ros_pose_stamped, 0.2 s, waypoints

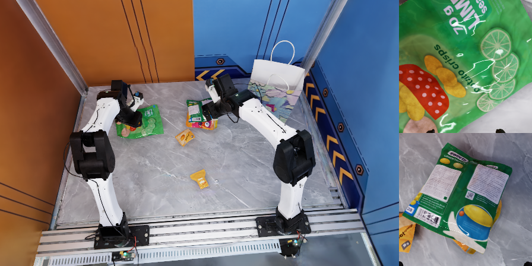R 451 -77 172, 50 25 -83, 44 -90 0, 91. L 463 273 86, 22 -13 -97, -44 -90 2, 43. Camera -125 19 954, 51 -3 -86, -7 -100 -1
right_pose: {position: {x: 0.4506, y: -0.0772, z: 0.1720}, orientation: {x: -0.932, y: -0.213, z: -0.286, w: 0.068}}
right_gripper: {position: 0.0906}
left_pose: {position: {x: 0.4631, y: 0.2732, z: 0.0858}, orientation: {x: 0.967, y: -0.221, z: 0.122, w: 0.037}}
left_gripper: {position: 0.0432}

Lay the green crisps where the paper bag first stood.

right_pose: {position: {x: 0.4506, y: -0.0772, z: 0.1720}, orientation: {x: -0.932, y: -0.213, z: -0.285, w: 0.067}}
right_gripper: {position: 0.0918}
left_pose: {position: {x: 0.4462, y: 0.2760, z: 0.1108}, orientation: {x: 0.965, y: -0.221, z: 0.135, w: 0.033}}
left_gripper: {position: 0.0436}
